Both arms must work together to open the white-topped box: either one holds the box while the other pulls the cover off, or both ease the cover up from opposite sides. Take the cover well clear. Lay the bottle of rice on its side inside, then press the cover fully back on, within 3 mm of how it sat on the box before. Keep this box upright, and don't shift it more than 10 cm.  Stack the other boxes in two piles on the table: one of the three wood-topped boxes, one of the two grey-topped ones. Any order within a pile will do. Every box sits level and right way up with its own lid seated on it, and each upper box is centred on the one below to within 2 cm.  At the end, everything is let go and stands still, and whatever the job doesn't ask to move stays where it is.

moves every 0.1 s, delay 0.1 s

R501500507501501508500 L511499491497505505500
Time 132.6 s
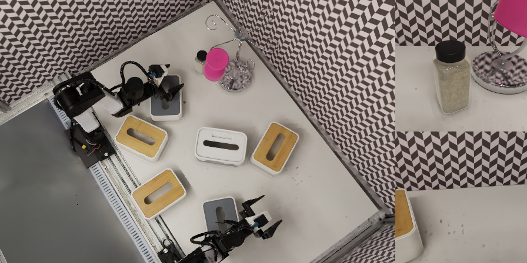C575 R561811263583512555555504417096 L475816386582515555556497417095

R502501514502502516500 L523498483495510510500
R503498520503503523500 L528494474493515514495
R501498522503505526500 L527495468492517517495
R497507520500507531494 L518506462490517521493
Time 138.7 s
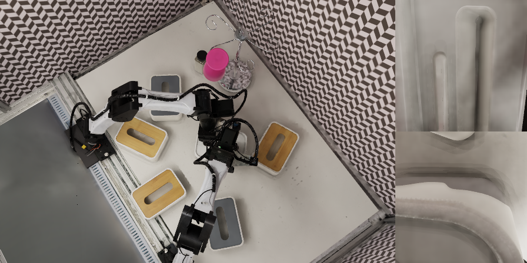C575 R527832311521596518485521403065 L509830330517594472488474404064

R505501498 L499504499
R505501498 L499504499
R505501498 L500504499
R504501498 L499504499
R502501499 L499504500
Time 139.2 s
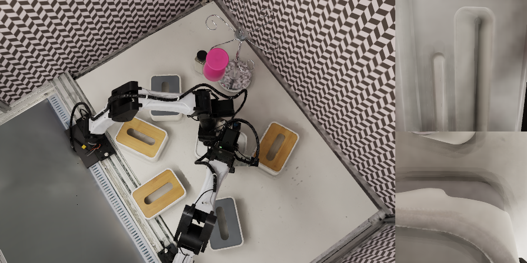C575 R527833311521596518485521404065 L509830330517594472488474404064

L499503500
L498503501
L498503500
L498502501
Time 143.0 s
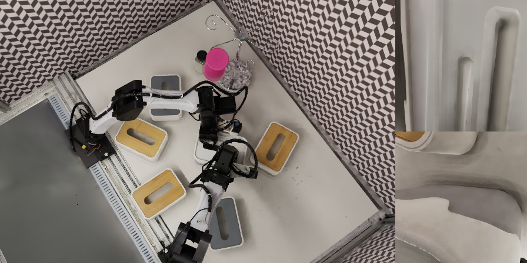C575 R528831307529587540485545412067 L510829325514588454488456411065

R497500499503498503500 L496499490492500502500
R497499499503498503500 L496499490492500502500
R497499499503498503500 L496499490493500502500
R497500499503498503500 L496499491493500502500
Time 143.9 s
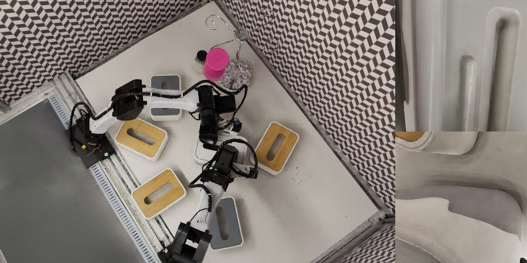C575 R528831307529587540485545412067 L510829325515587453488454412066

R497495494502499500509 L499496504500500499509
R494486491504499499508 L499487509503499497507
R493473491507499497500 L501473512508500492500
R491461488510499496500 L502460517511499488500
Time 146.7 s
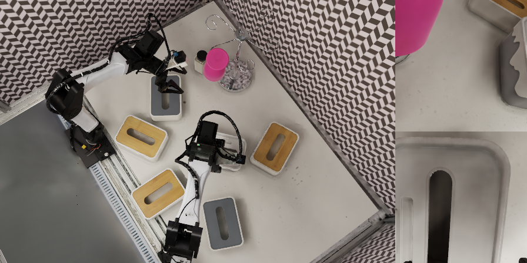C575 R516812308532594512485517403069 L483802375581551473489467406093

R498498491494503498500 L520482549524501478500
R498498491495503498500 L521486550523502479500
R499497493496502498500 L518482539522501483500
R499497493497502498500 L518482538521501484500
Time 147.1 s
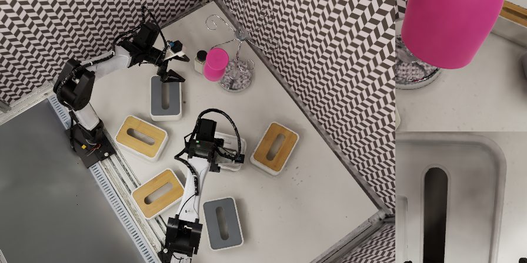C575 R515813308532594508485514402069 L485806388588539475484475405093

R499496494497502498500 L520481539522502484500
R499496495498502498500 L521486545521502484500
R499497496498501498500 L519487540520501487500
R500499496 L517486533519500488500
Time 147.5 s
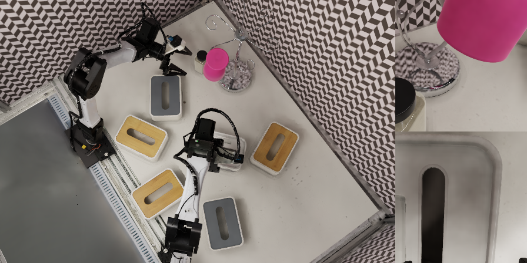C575 R515812307533594507484513402069 L487812397591531473479479405093

R501499497 L516483527518500489500
L516484526517500491500
L515485526516499492500
L515484523516498494500
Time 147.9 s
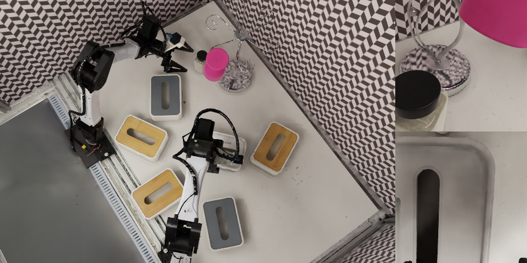C575 R515812306534594505484511402069 L487816401592525471475481405093

L514483521516498494500
L514482520516498495500
L514482520516497495500
L514483520515497496500
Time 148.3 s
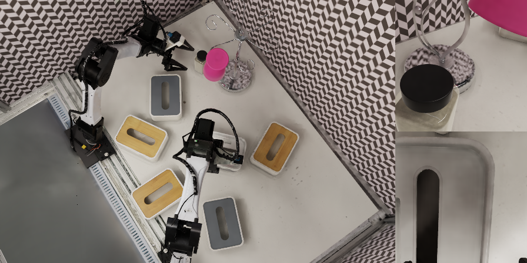C575 R515812306534594505484511402069 L488819405592522469472482406093

L514484519515497496500
L515483518515497496500
L514481517515496497500
L514479515515496497500
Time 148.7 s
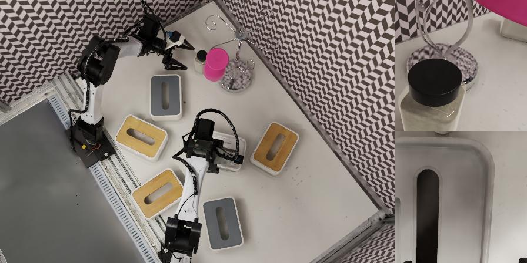C575 R515812306534594505484511402069 L488820406593521468471482406093

L514478515515496497500
L514478515515496498500
L514478515515496498500
L512481513514496499500
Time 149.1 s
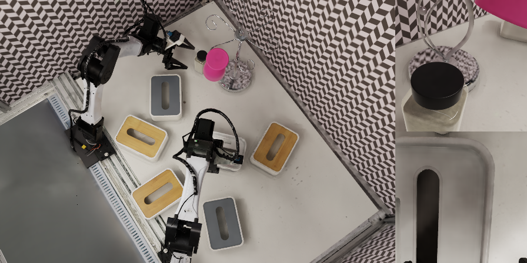C575 R515812306534594505484511402069 L488819407593520468471485405093

L509487509511496500500
L506491506507496501500
L504492504505497500500
L503493502503498500500
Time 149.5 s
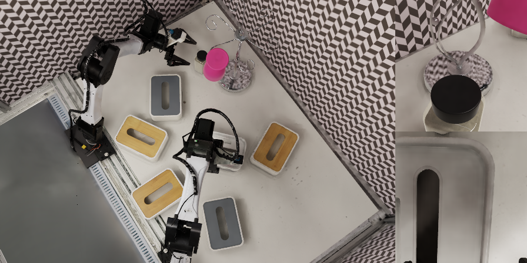C575 R515812306534594505484511402069 L490817410594522473474494404093

L501496501
hold
hold
L500501499
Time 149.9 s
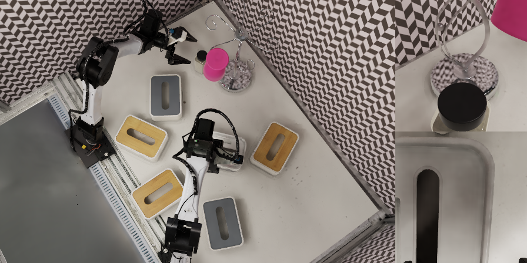C575 R515812306534594505484511402069 L491815411594522475475497403093

L499501499
hold
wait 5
R500510503497505501500 L507513497
R501519505495509502500 L513523496
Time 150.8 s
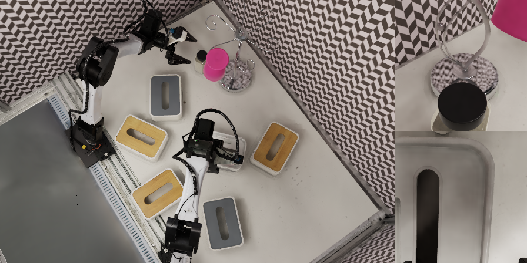C575 R515812306534594505483511402069 L491815411594522475475496403093

R501521505494509502500 L513524497
R501529498491507503500 L514533497
R500527494491504502500 L511535499
R501523494493503502500 L511534500
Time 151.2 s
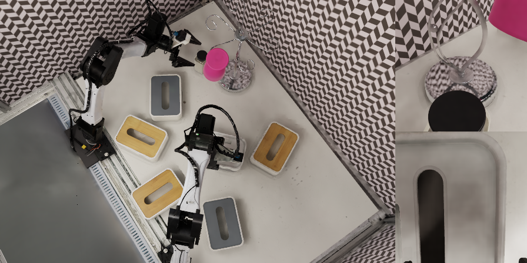C575 R515817308533594500478508403069 L495818409594521473473497404093

R500521496494502502500 L510532499
R500517496494502501500 L506527500
R500517496494502501500 L505525500
R501517496495502501500 L504524500499498502500
